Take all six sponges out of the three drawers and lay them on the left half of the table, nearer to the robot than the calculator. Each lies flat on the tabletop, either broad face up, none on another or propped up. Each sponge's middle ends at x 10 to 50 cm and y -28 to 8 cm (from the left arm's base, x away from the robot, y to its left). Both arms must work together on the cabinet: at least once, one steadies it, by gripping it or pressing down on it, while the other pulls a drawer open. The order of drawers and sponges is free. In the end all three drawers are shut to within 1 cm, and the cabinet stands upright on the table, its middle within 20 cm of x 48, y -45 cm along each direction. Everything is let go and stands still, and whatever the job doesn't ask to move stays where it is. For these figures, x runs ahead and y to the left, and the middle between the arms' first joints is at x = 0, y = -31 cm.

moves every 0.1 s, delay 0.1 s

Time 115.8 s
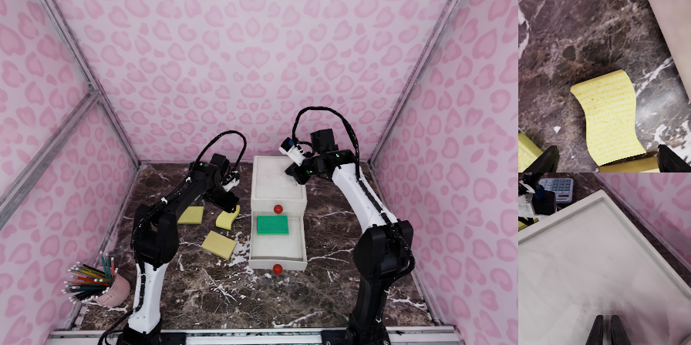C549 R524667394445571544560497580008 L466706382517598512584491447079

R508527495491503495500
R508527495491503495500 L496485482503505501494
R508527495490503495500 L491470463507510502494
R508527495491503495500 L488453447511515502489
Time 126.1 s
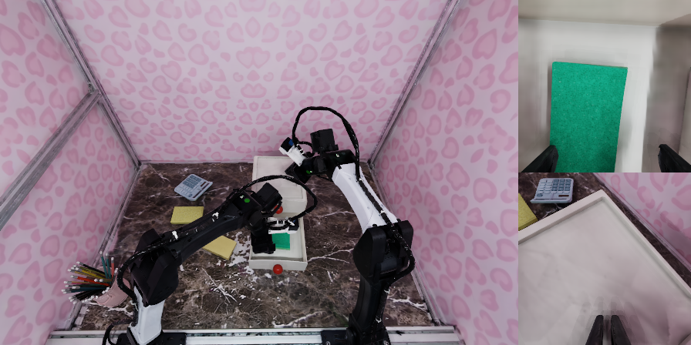C549 R524667394445571544560497580008 L509693341534594504504503400081

R508527495491503495500 L508486504503501494500
R508527495491503495500 L505489504503500496500
R508527495491503495500 L503491503502500497500
R508527495491503495500 L501492502
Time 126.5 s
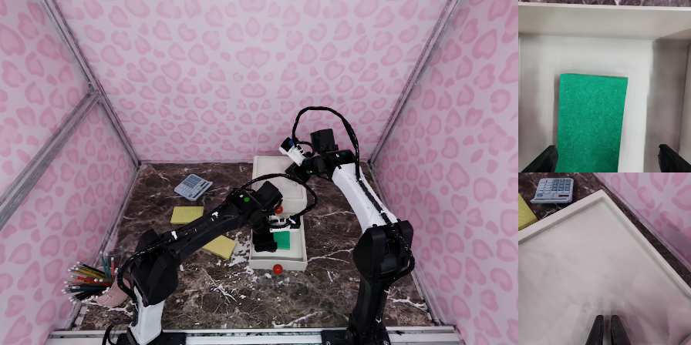C549 R524667394445571544560497580008 L511692342538592505504504400081

R508527495491503495500 L500494501
R508527495491503495500 L499495500
R508527495491503495500 L499496499
R508527495491503495500 L499498499
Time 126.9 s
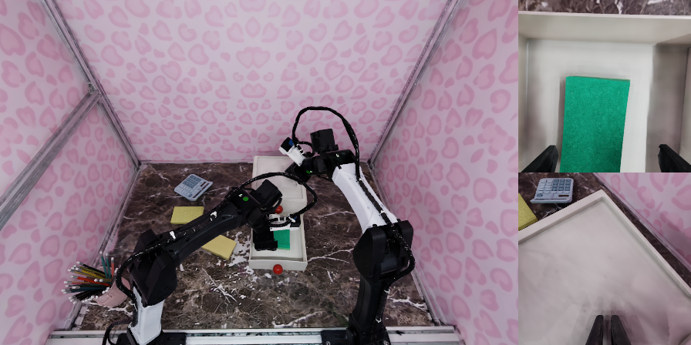C549 R524667394445571544560497580008 L511690343540592506504505400081

R508527495491503495500
R508527495491503495500 L499503499
R508527495491503495500 L499503499
R508527495491503495500 L500503499
R508527495491503495500 L499503499
R508527495491503495500 L499503499
R508527495491503495500 L500503499
R508527495491503495500 L499503499
R508527495491503495500 L499503499
R508527495491503495500 L499503499
R508527495491503495500 L496510507501500504500
R508527495491503495500 L493517516503499506500
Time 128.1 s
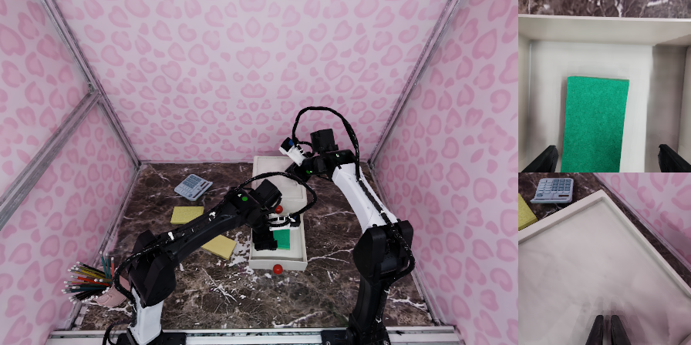C549 R524667394445571544560497580008 L511689343540591506504505400081

R508527495491503495500 L493524516503499506500
R508527495491503495500 L494531514502499505500
R508527495491503495500 L497537509501499504500
R508527495491503495500 L498540506500500504500
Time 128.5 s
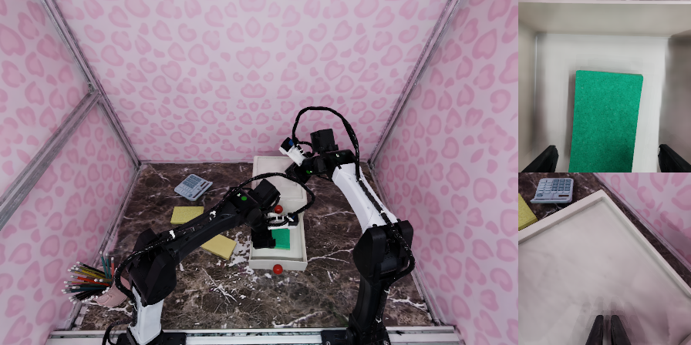C549 R524667394445571544560497580008 L509694345538592508504507400081

R508527495491503495500 L500530506501499503500
R508527495491503495500 L501521507501499503500
R508527495491503495500 L500514507
R508527495491503495500 L500512505
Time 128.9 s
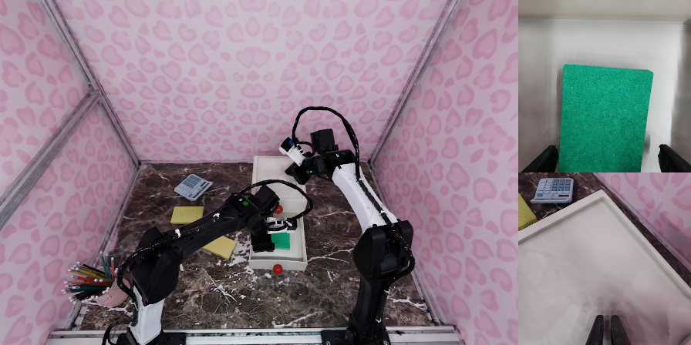C549 R524667394445571544560497580008 L509698346538592509504508400081

R508527495491503495500 L499512504500499503494
R508527495491503495500 L499513504500499503494
R508527495491503495500 L499511503500500503489
R508527495491503495500 L499508502500500502489
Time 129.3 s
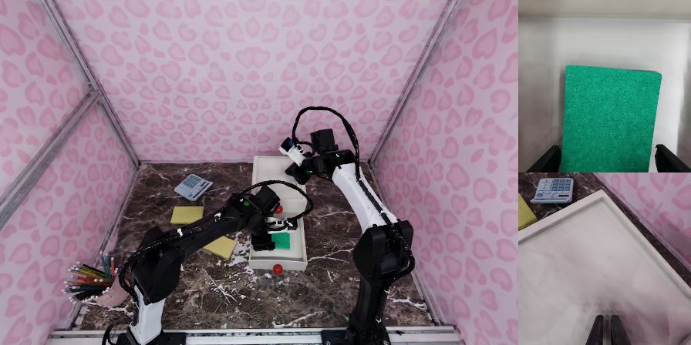C549 R524667394445571544560497580008 L509700346537593509504508400074

R508527495491503495500 L499503501500500501489
R508527495491503495500 L500500500500500500489
R508527495491503495500 L500500500500500500489
R508527495491503495500 L500500500500500500489
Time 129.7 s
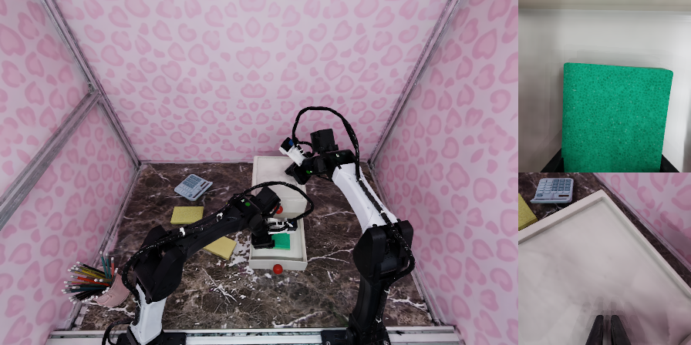C549 R524667394445571544560497580008 L509701347535593509504508400057

R508527495491503495500 L500500500500500500489
R508527495491503495500 L500500500500500500494
R508527495491503495500 L500500500500500500494
R508527495491503495500 L500476493500500500494
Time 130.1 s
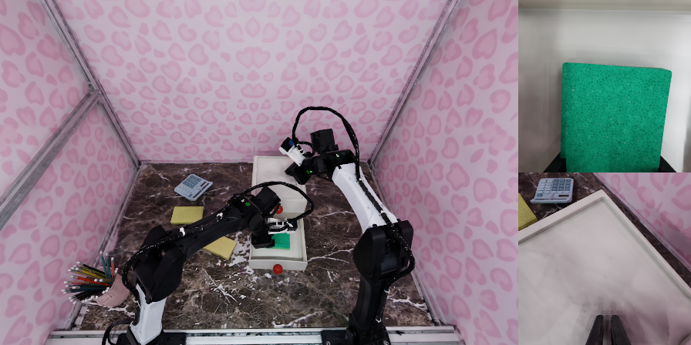C549 R524667394445571544560497580008 L509701347535593509504508400056

R508527495491503495500 L499453486500500500504
R508527495491503495500 L499430481
R508527495491503495500 L499416476
R508527495491503495500 L495434477
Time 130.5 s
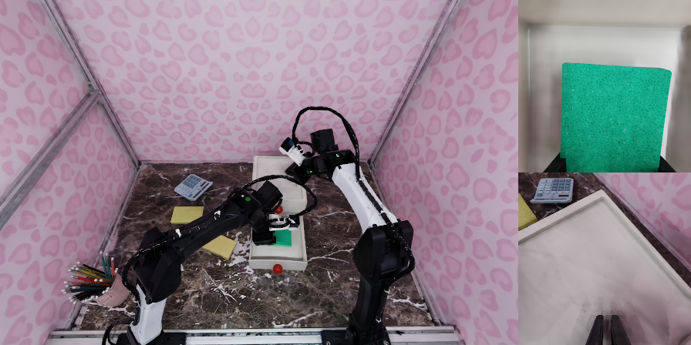C549 R524667394445571544560497580008 L510692346535593510503509400056

R508527495491503495500 L490458480
R508527495491503495500 L487482485497498502500
R508527495491503495500 L490492490497498502500
R508527495491503495500 L494490493
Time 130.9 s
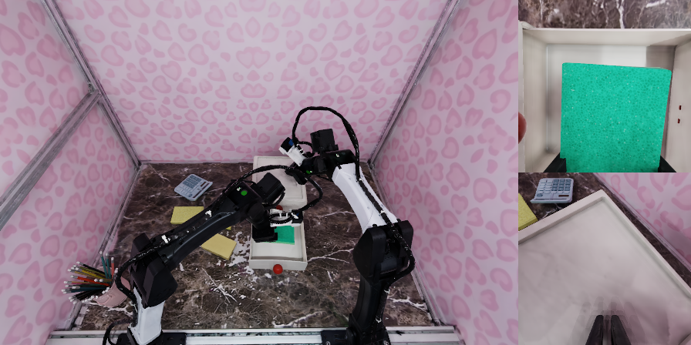C549 R524667394445571544560497580008 L510681342535593509502509400056

R508527495491503495500 L496489495
R508527495491503495500 L498489496
R508527495491503495500 L499488498
R508527495491503495500 L500489499
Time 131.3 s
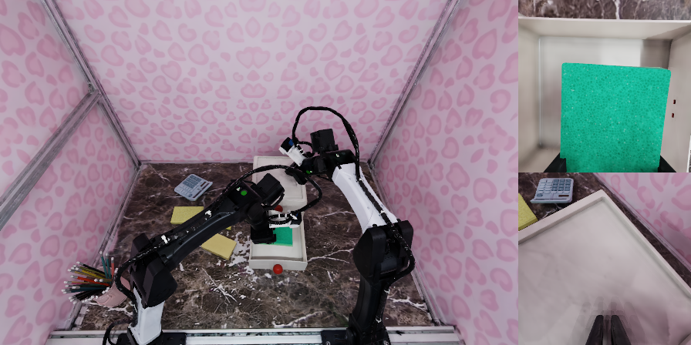C549 R524667394445571544560497580008 L508680341534594508504507400056

R508527495491503495500 L501491500
R508527495491503495500 L501496500
R508527495491503495500
R508527495491503495500 L501502500
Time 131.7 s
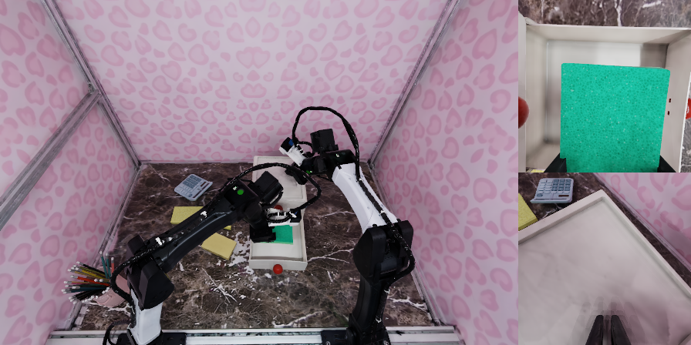C549 R524667394445571544560497580008 L508677341535593510505509400056

R508527495491503495500 L501502500
R508527495491503495500 L501502500
R508527495491503495500 L501502500
R508527495491503495500 L501502500
R508527495491503495500 L501502500
R508527495491503495500 L501502500
R508527495491503495500 L501502500
R508527495491503495500 L501502500
R508527495491503495500 L500502500
R508527495491503495500 L500502501
R508527495491503495500 L500502501
R508527495491503495500 L500502501
R508527495491503495500 L485502501500494500500
R508527495491503495500 L470502502500488500500
R508527495491503495500 L459501502500484500500
R508527495491503495500 L454493507502481499500
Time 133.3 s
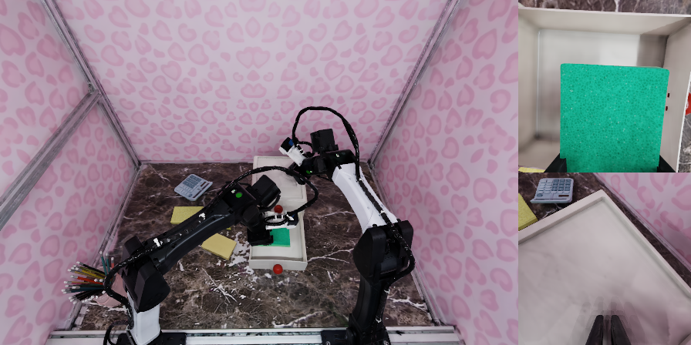C549 R524667394445571544560497580008 L502680339533594509510506401056

R508527495491503495500 L454490509503480498500
R508527495491503495500 L457493508502480499500
R508527495491503495500 L456497507501480499500
R508527495491503495500 L455499506501480500500
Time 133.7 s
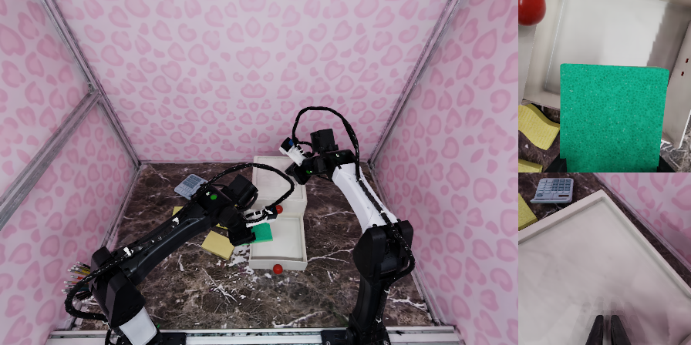C549 R524667394445571544560497580008 L488678341532593517529508405056

R508527495491503495500 L456500505501481500500
R508527495491503495500 L455498505502480500500
R508527495491503495500 L455498505502480500500
R508527495491503495500 L456499505501480500500
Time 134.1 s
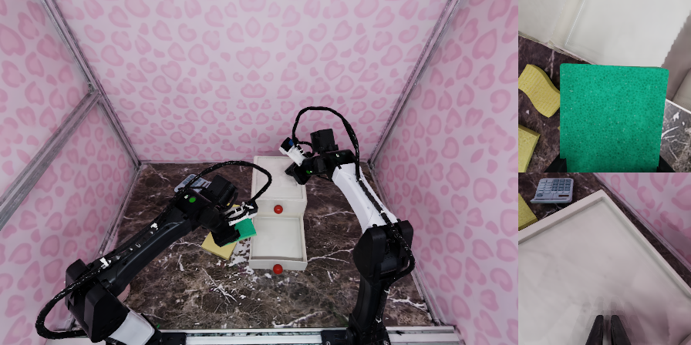C549 R524667394445571544560497580008 L476678341528593522545508411056

R508527495491503495500 L455499505501480500500
R508527495491503495500 L454501504501480500500
R508527495491503495500 L456501502501481501500
R508527495491503495500 L455502502501481501500
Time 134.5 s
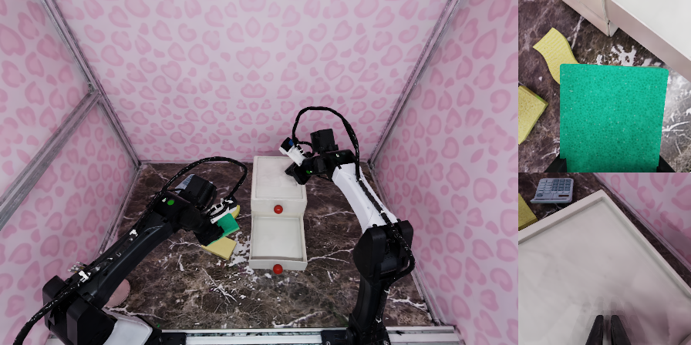C549 R524667394445571544560497580008 L462677342523593528562508422056

R508527495491503495500 L454503503500480501500
R508527495491503495500 L456505502500481501500
R508527495491503495500 L457509501500481501500
R508527495491503495500 L457513500500480501500
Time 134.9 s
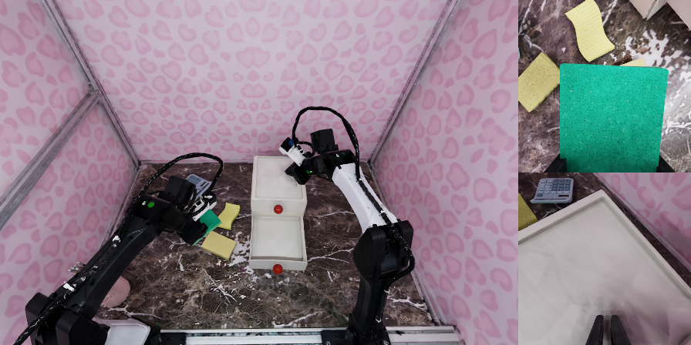C549 R524667394445571544560497580008 L449678343517593532576508435056

R508527495491503495500 L463513501500482500500
R508527495491503495500 L464517502501481500500
R508527495491503495500 L465521503502480500500
R508527495491503495500 L470520503502482501500
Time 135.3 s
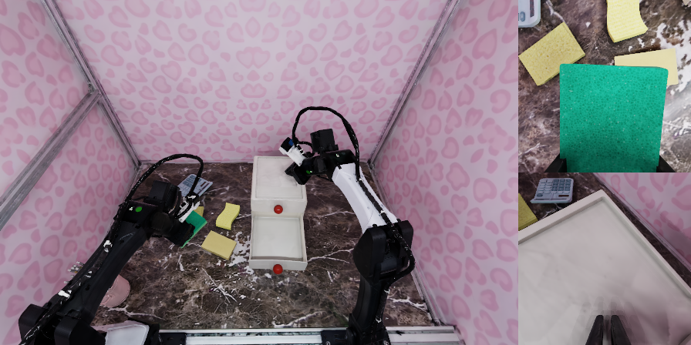C549 R524667394445571544560497580008 L436684343510594534588507452056

R508527495491503495500 L472524504502481501500
R508527495491503495500 L473527506503480501500
R508527495491503495500 L474528504502481501500
R508527495491503495500 L474530505503480501500
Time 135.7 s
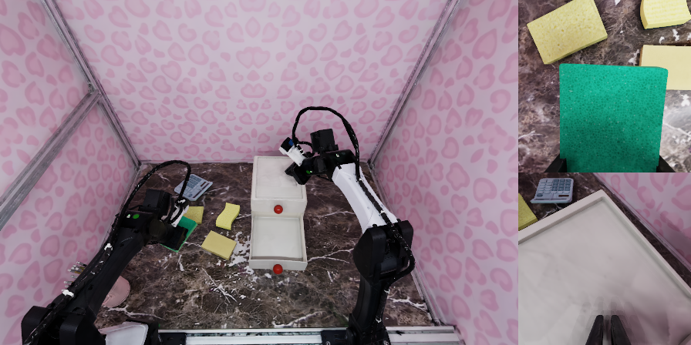C549 R524667394445571544560497580008 L429692342505594533594507467056

R508527495491503495500 L475531507504480501500
R508527495491503495500 L475532506504480501500
R508527495491503495500 L476535506503481501500
R508527495491503495500 L477537508503481501500
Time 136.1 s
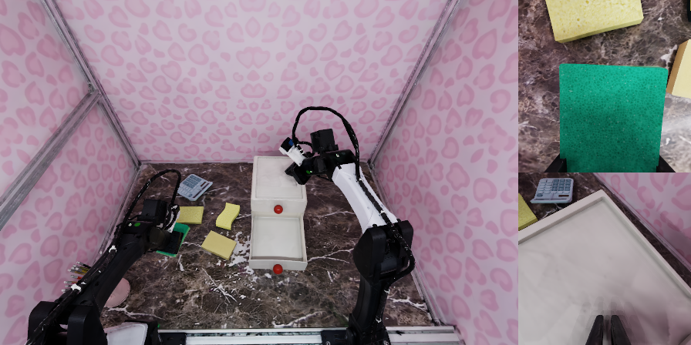C549 R524667394445571544560497580008 L423702342498594534598508484056

R508527495491503495500 L478539507502482501500
R508527495491503495500 L483538506502487501500
R508527495491503495500 L489534506503491502500
R508527495491503495500 L493530506503495502500
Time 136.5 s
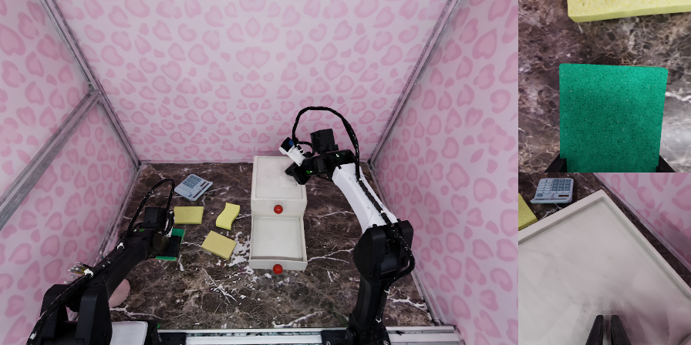C549 R524667394445571544560497580008 L418714343494594533600507498055

R508527495491503495500 L494526505503496502500
R508527495491503495500 L494516504503497502500
R508527495491503495500 L495509503503498502500
R508527495491503495500 L495504502502498502524
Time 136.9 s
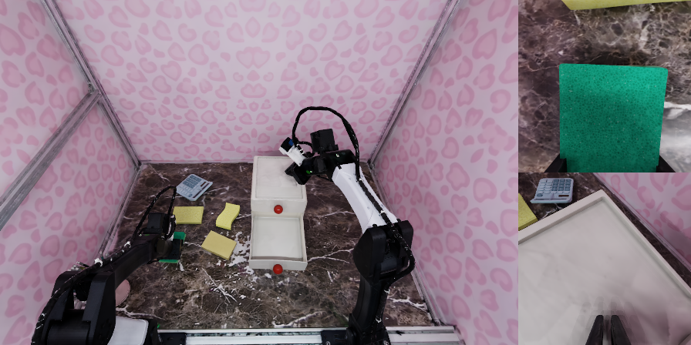C549 R524667394445571544560497580008 L418720344493594535600508500055

R508527495491503495500 L495504500501498501524
R508527495491503495500 L495505497499498501515
R508527495491503495500 L495505496
R508527495491503495500 L496505496
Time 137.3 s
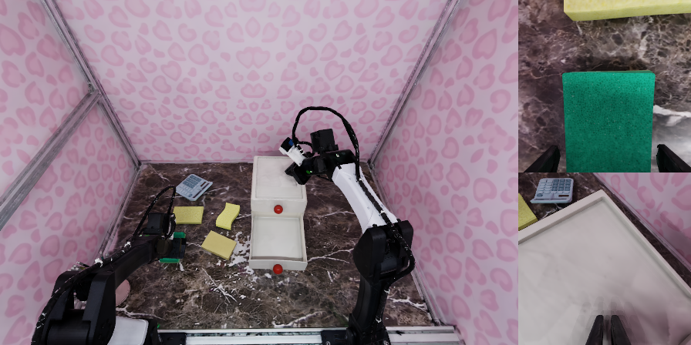C549 R524667394445571544560497580008 L418720345493593537600508500078

R508527495491503495500 L496504496
R508527495491503495500 L498488497
R508527495491503495500 L498470499
R508527495491503495500 L500455500
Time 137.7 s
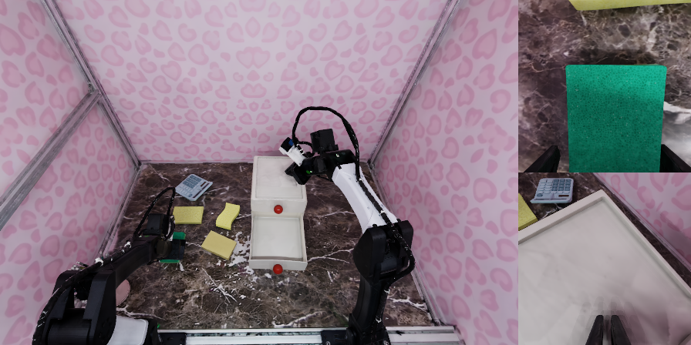C549 R524667394445571544560497580008 L417721343491594534600509501078

R508527495491503495500 L500442504
R508527495491503495500 L500458500
R508527495491503495500 L500478494
R508527495491503495500 L500494490496500500500
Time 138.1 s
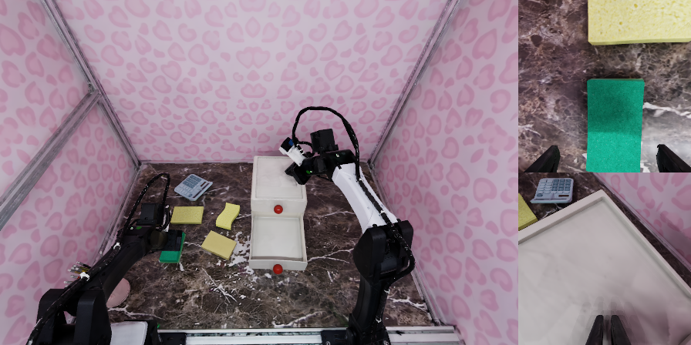C549 R524667394445571544560497580008 L417707346491592538600509502078

R508527495491503495500 L500496493
R508527495491503495500 L500494498
R508527495491503495500 L500493500
R508527495491503495500 L501493501
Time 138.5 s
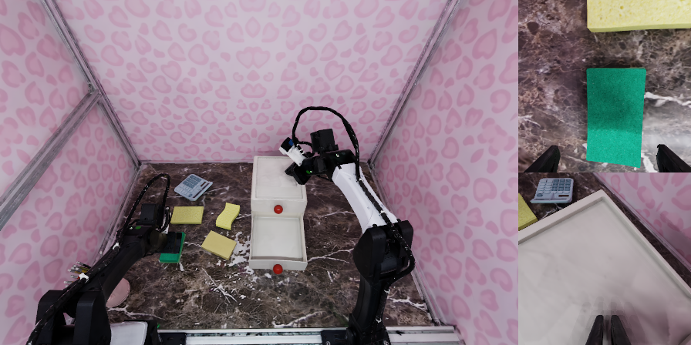C549 R524667394445571544560497580008 L417708343491594534600509502078

R508527495491503495500 L501493503
R508527495490503495500 L501493503
R508527495491503495500 L500496503
R508527495491503495500 L500498501
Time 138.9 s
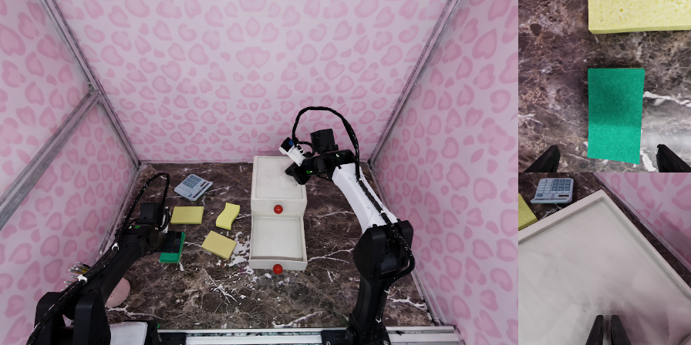C549 R524667394445571544560497580008 L417706344491593535600509502078

R508527495491503495500
R508527495491503495500
R508527495491503495500 L514497494502501500494
R508527495491503495500 L527493488503501500494
R508527495491503495500 L537491482503501499495
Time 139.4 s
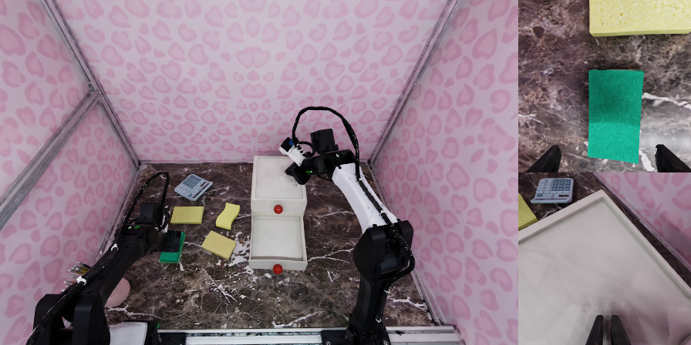C549 R524667394445571544560497580008 L420704344491592539600509501073

R508527495490503495500 L527499481
R508527495491503495500 L523504478499497500494
R508527495491503495500 L525505475499497500494
R508527495491503495500 L533502473500498500495
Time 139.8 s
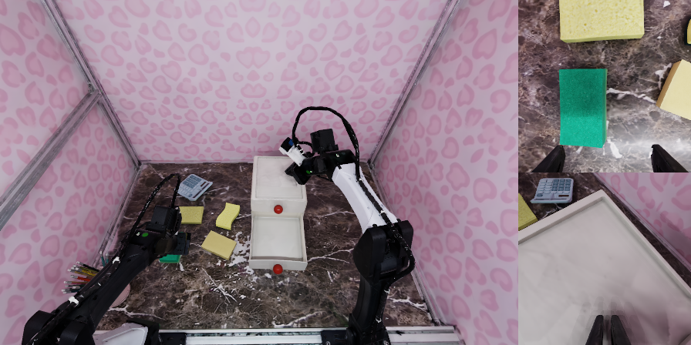C549 R524667394445571544560497580008 L429700341494590543600507499068

R508527495491503495500 L523502479500497500500
R508527495491503495500 L521502480500495501491
R508527495491503495500 L522502480500495501494
R508527495491503495500 L530498477501497501500
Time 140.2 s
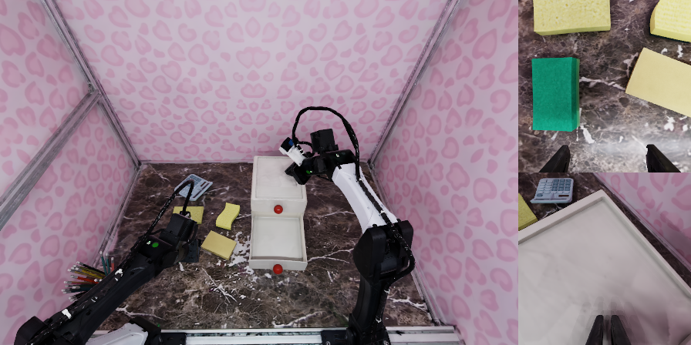C549 R524667394445571544560497580008 L440698335496589545600506497060

R508527495491503495500 L521498483501496501500
R508527495491503495500 L520495486503495501494
R508527495491503495500 L523492486504494500494
R508527495491503495500 L531491483504496501493
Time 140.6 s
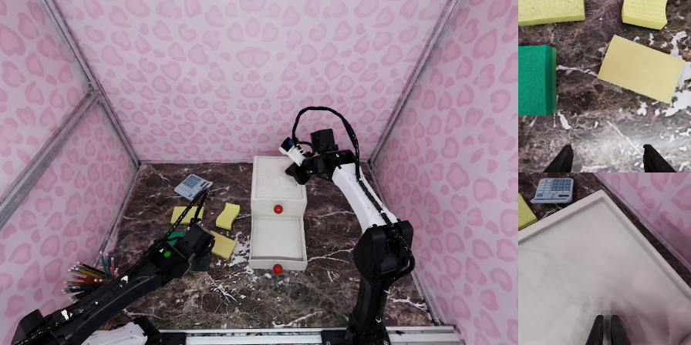C549 R524667394445571544560497580008 L452696328497588547600505496053

R508527495491503495500 L522495488503496501500
R508527495491503495500 L520497489502495502491
R508527495491503495500 L521497487503495502492
R508527495491503495500 L531494483504496502500
